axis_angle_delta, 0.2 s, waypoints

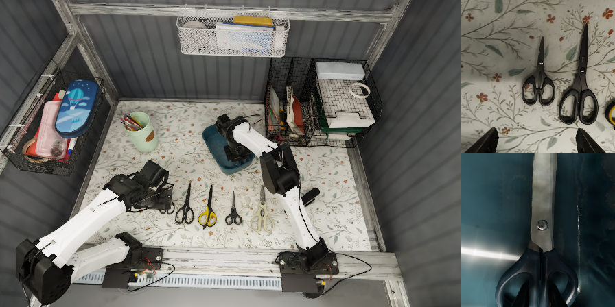R 410 -64 18, 8 -15 -99, 28 -95 16, 17. L 175 223 112, 28 -4 -96, -1 -100 3, 72. Camera -154 -40 963, 53 2 -85, 3 -100 0

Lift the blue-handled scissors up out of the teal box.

right position: 0.1 0.3 3.6; rotation: 0.42 0.23 -0.88 1.0; gripper: 1.0
left position: 0.0 0.0 0.0; gripper: 7.3
